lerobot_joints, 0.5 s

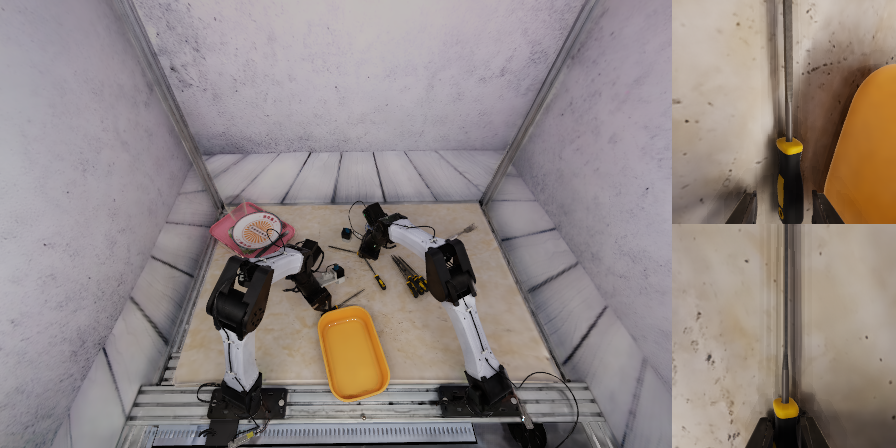R joints 27 141 116 -46 -12 -45, 479 -32 17, 20 33 -92, 95 -32 9, 14. L joints -23 111 69 -51 30 32, 263 103 28, -24 -43 -87, -76 -48 45, 31. Camera -133 60 888, 66 1 -75, -1 -100 -1
{"right_j1.pos": 26.9, "right_j2.pos": 141.0, "right_j3.pos": 116.1, "right_j4.pos": -46.3, "right_j5.pos": -12.4, "right_j6.pos": -44.7, "right_grip.pos": 16, "left_j1.pos": -23.1, "left_j2.pos": 111.4, "left_j3.pos": 68.6, "left_j4.pos": -50.7, "left_j5.pos": 29.7, "left_j6.pos": 32.5, "left_grip.pos": 36}

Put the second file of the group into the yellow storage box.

{"right_j1.pos": 25.9, "right_j2.pos": 134.8, "right_j3.pos": 117.1, "right_j4.pos": -52.3, "right_j5.pos": -12.5, "right_j6.pos": -45.8, "right_grip.pos": 0, "left_j1.pos": -24.0, "left_j2.pos": 111.9, "left_j3.pos": 66.6, "left_j4.pos": -46.5, "left_j5.pos": 29.9, "left_j6.pos": 30.1, "left_grip.pos": 36}
